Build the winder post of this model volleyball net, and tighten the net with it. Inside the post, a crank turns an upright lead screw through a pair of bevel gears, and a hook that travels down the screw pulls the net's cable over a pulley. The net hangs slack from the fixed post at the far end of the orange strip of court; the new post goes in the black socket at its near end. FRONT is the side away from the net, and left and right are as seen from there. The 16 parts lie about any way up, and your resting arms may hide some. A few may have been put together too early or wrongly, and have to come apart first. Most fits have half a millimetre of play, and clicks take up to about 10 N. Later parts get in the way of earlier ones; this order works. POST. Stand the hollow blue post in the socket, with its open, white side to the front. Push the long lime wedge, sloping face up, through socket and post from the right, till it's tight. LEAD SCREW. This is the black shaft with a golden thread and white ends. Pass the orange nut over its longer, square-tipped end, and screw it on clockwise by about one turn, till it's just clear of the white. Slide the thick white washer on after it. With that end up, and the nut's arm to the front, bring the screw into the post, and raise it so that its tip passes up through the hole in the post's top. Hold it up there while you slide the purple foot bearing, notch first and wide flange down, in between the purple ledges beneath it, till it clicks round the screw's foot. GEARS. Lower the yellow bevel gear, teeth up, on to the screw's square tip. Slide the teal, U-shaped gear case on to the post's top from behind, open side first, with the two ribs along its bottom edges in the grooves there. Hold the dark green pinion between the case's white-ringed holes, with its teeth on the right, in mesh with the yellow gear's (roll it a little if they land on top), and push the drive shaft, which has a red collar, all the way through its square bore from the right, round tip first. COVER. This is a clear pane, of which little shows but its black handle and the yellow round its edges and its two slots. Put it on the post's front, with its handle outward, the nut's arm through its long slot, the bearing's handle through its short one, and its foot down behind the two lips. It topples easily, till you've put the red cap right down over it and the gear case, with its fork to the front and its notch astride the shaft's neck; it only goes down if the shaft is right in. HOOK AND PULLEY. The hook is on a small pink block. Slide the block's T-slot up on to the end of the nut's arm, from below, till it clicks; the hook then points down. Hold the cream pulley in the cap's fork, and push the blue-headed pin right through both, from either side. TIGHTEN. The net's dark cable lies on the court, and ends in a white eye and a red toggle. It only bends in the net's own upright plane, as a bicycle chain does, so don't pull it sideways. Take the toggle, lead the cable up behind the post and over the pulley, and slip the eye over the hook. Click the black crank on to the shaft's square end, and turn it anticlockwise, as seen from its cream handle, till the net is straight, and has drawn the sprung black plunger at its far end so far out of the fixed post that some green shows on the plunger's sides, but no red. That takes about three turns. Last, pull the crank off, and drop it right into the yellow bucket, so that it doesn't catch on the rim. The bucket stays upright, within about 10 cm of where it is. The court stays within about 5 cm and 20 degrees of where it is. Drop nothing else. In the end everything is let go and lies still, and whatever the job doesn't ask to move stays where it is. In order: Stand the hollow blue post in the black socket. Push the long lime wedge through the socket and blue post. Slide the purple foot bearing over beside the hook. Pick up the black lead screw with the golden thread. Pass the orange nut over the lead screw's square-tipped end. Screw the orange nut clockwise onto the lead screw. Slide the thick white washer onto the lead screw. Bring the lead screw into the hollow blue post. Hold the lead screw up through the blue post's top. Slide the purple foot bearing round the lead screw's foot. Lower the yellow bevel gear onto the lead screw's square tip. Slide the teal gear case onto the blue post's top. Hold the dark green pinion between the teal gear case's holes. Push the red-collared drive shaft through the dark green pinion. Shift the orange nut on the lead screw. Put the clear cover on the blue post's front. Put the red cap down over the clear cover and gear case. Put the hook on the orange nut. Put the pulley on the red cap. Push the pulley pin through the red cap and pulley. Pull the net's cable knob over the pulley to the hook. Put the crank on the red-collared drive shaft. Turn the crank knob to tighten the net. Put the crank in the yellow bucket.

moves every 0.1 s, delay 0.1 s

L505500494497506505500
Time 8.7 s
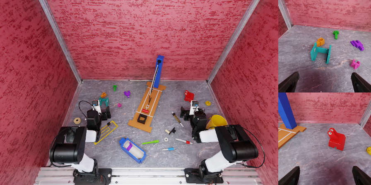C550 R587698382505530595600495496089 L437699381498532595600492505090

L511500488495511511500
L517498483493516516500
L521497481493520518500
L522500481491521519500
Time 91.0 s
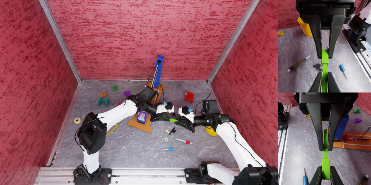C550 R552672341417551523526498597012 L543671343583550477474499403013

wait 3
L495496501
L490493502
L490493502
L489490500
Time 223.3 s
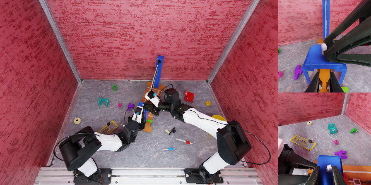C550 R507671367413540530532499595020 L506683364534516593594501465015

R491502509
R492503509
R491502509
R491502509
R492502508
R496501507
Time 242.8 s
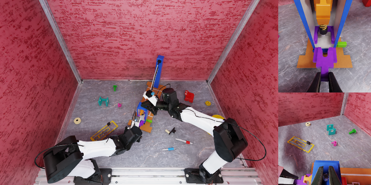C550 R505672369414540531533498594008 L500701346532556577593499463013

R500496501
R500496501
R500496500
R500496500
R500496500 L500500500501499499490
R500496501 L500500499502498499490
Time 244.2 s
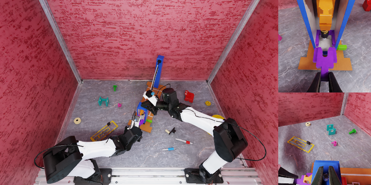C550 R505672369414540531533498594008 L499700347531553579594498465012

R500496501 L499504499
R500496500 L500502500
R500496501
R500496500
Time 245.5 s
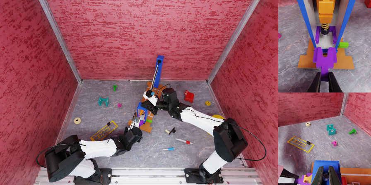C550 R505672369414540531533498594008 L499702347530555578594499465013

R500496500 L502496502
R500496500 L502496502
R500496500 L503497502
R500496501 L503497502
R500496501 L503497501
R500496501 L503497501
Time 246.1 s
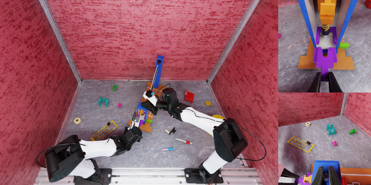C550 R505672369414540531533498594008 L499702347530555578594499465013

R500496500 L502497501
R500496500 L502497501
R500496500
R500496500
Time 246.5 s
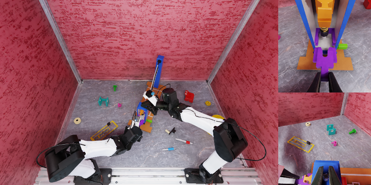C550 R505672369414540531533498594008 L500701348531554578593499464013

R500496500
R500496500
R500496501
R500496501 L500500502
R500496501 L501500504
R500496500 L501501506
R500496500 L502501506
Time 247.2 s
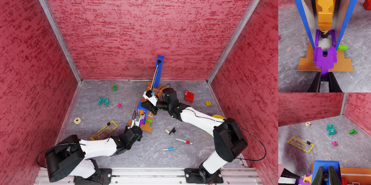C550 R505672369414540531533498594008 L500701348530554578594498465013

R500496500 L503501506
R500496500 L504500506
R500496500 L504500507
R500496500 L503500507
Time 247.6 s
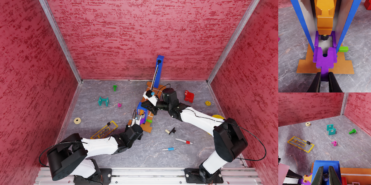C550 R505672369414540531533498594008 L501701350530554578594499465013

R500496501 L502501505
R500496501 L501501502
R500496501
R500495500
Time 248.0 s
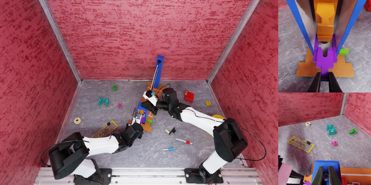C550 R505672369414540531533498594008 L501701352531554578593499465013

R500496500
R500496500
R500496501
R500496501
R500496501
R500496500
R500496500
R500496500
R500496500
R500496500 L501502504
R500496501 L503502508501500500490
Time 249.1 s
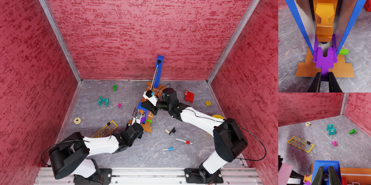C550 R505672369414540531533498594008 L501701352531554578593498465013

R500496501 L504502510
R500496501 L504502511502500500490
R500496500 L504501511503500500490
R500496500 L504501510
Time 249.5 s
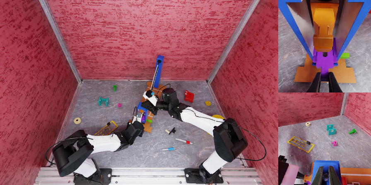C550 R505672369414540531533498594008 L503701356531552580594499465012

R500496500 L503501508
R500496500 L503500507502501500490
R500496501 L503500509
R500496501 L503500507
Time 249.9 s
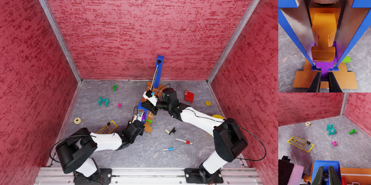C550 R505672369414540531533498594007 L503701358531551580594499465012

R500496501 L503500507
R500496500 L503500506502500500490
R500496500 L502500505
R500496500 L501500503
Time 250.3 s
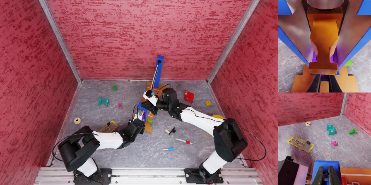C550 R505672369414540531533498594007 L504701360531550581593499464012

R500496500
R500496501
R500496501
R500496501
R500496500
R500496500
R500496500
R500496500
R500496501
R500496501
R500496501
R500496501499500501494 L502500504
R501496502497500501494 L503500507503501500490
R501496502 L503500507
R500495501496500502494 L504500510503501499490
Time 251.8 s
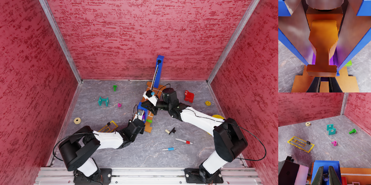C550 R505672369414540531533499594007 L504701360531550581593500464013

R500496501495500503494 L505500513504501499490
R500495501496500503494 L505500513504501499490
R500495501495499503494 L505500513504500499490
R500496501493499504494 L505499513504500499490
R500496501493499504494 L505499513504500499490
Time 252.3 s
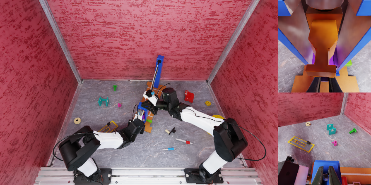C550 R505672369414540530533500594007 L504701360531550581593500464012

R500496501494500503494 L505499513504501499490
R500496501494500503494 L505499513504501499490
R500496501494500503494 L505500512504501499490
R500495501494500503494 L505499512504501499490
R500495501494501503494 L505499512504501499490
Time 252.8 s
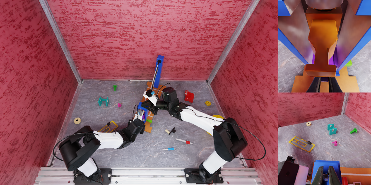C550 R505672369413540529532500595007 L504701360531550581593500464012

R500495501494501503494 L505499512504501499490
R500495501495501503494 L505499513504501499490
R500495501495501503494 L505499513504501499490
R500495501495501503494 L505499512504501499490
R500496501495501503494 L505499512504501499490
R500496501495501503494 L505499512504501499490
R500496501495500503494 L505499512504501499490
R499498499497500501516 L504500509504501499490
R498500498500499500515 L504500505504501499490
R498500498501500500512 L504500505504501499490
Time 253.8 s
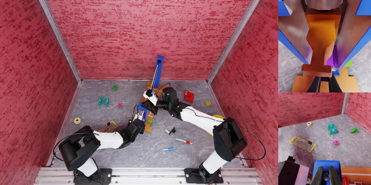C550 R505672368413540527531503595015 L504701360531549581593500464012

R500500505503503499500 L504500505504501499490
R507498506503504499500 L504500505503501499490
R512495505503504499500 L504500505503502499490
R518491503503504499500 L504500505503502499490
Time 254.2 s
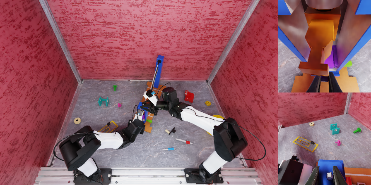C550 R505672367412540525530505595021 L504701360531549582593500464012

R521486500504503499500 L504500505503501499490
R522483500505503499500 L503500504503501499490
R522483501507503499500 L502500502503501499490
R516489505507504498500 L502500501503501499490
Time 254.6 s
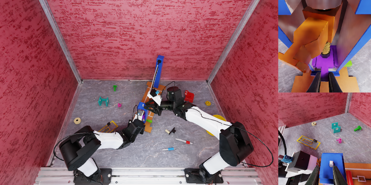C550 R511667364412540524529508595021 L504702360531549582593500464012

R510496508507504498500 L502500500503501499490
R504500510507504498500 L502500499503502500514
R503500512507504498500 L502500499502502500510
R503499513507505498500 L502500499502502500508
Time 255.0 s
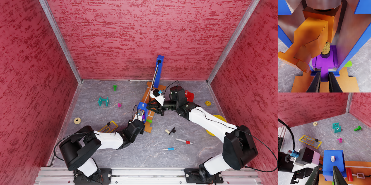C550 R513667363411541523528508596021 L505701360532548582593500464018

R503498514508505498500 L500501498
R503498514507505499500 L496499491
R503498513506505499500 L493497485
R502498510505504500500 L492496485
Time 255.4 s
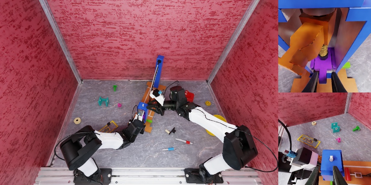C550 R513666365412541526530504595021 L505701359533547582593500463022

R501499506503503500500 L492492485
R500500503 L491494486
L489498485
L488500486499497502500
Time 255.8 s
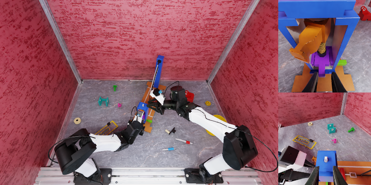C550 R514666367413540530533501594021 L504698356535545582592500461022

L488500487498497502500
L489500488498497501500
L488500488498497501500
L489502490499497501500
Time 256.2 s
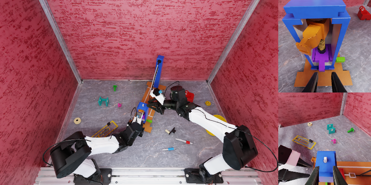C550 R514666367413540530533501594021 L504696354535545582592500461022

L490503492499497501500
L491504494499497502500
L492503495499497501500
L492503495499497501500
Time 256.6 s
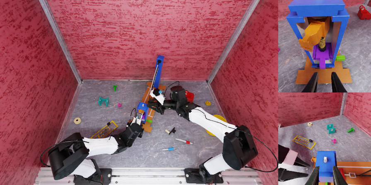C550 R514666367413540530533501594021 L503696353535546582592500461022

L492502495499497501500
L493502496
L495502498
L497502499
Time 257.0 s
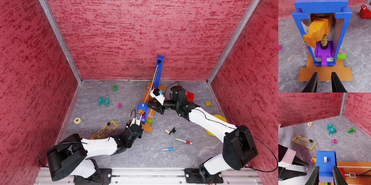C550 R514666367413540530533501594021 L501697352533546582593500463022

L499502499
hold
hold
hold
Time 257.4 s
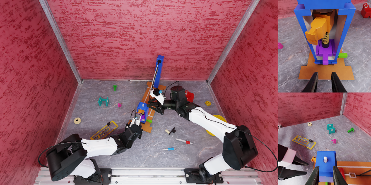C550 R514666367413540530533501594021 L501697352532547582593501464022

hold
R512505504499506499540 L487495503499501500500
R523510507499512499540 L473490506497502501500
R524508508500513499526 L474490505497502501500
R526502513502515500506 L472490505496505503500
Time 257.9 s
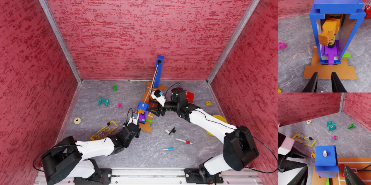C550 R517671366415543532537504593061 L496694353531546583594499466022

R526496516504517501500 L472497501494508505500
R530499517504519501500 L464497502492508506500
R523498514504515501500 L476499499494508505500
R523497515504515500500 L480500497493510506500
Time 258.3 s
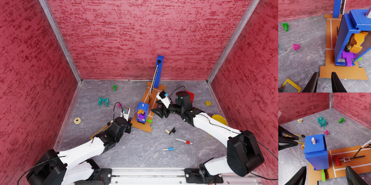C550 R525674368421544543550505587065 L483689356529548582594498467022

R524497516504516500500 L478499498492511506500
R530500517503519500500 L469492502493510505500
R524497514504515500500 L481487502496509502500
R524497515504515500500 L485484501496512502500
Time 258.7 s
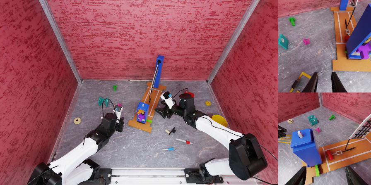C550 R533677371429545554562506578065 L470689357528556578594500467022

R526497515504516500500 L482485501495512502500
R532500516504519500500 L471481504495511502500
R525498514504515500500 L483483502498511501500
R525497515504516500500 L486484500497513501500
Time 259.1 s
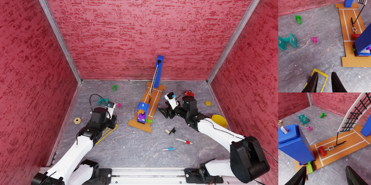C550 R539679372435546561571506571065 L461686359528560575594500465022

R528497516504517500500 L483484500496513502500
R532499516504519500500 L474480503496511502500
R540502517504523500500 L477482504497511501500
R544503519504525500500 L485488500496512500500
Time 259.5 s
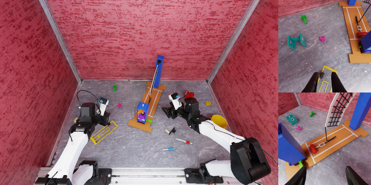C550 R546683375445547569580506560065 L451681360529564571593500462022

R535499517504520500500 L496493498497512500500
R537498518505521499500 L503493498499510499500
R539499518505523499500 L507493499500509498500
R534500515504520499500 L506493501501507498500
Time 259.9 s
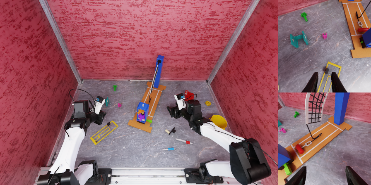C550 R556686378459548578590505544065 L447681360532567567590500457022

R537503516503522499500 L505491503502505498500
R541505517503524499500 L505491503502505498500
R535505515503520499500 L504491504502504498500
R539509515502522499500 L503492503502504499500
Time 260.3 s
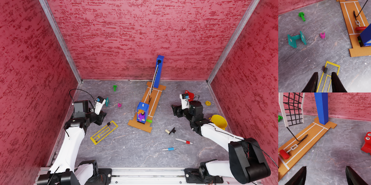C550 R566688381475548584596505526065 L448680359534567566589499455022

R542509516502523499500 L502495502
R536505514502520499500 L502498500
R539507514502522498500
R542508514502524498500
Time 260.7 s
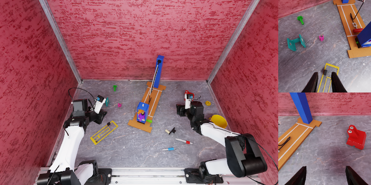C550 R575692384490549587600504508065 L449679360537566566588499452022

R536506513502520498500
R541507514502522498500
R543503515503524498500
R536500515504520498500
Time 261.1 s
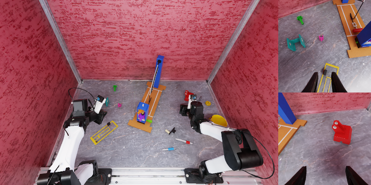C550 R586699386509552585599503488065 L449679360537566566588499452022

R539499516504522498500
R542497518505524498500
R537495517505521498500
R540498516505522497500
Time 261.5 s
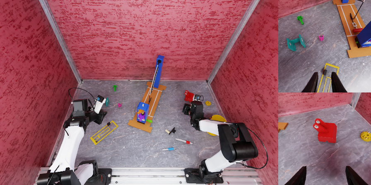C550 R595702389523553582596502472065 L449679360537566566588499452022

R543500515504524497500
R537498515504520497500
R540500514504522497500
R543502513503524497500
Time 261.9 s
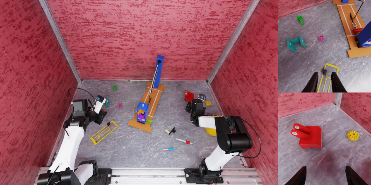C550 R604705392537553576590501456065 L449679360537566566588499452022

R537501512503521497500
R540504510502523497500
R543507508501524497500
R537506507500521497500
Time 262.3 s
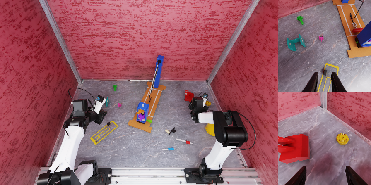C550 R614707396550552569580501441065 L449679360537566566588499452022

R536509506499518497500
R532508505499515497500
R531509507499514497500
R528509506499512496500
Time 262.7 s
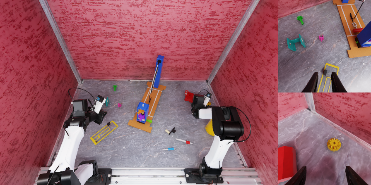C550 R623710399560552561571502430065 L449679360537566566588499452022

R524507504499510496500
R519504503499509496500
R517502504500507497500
R515501505500506497500
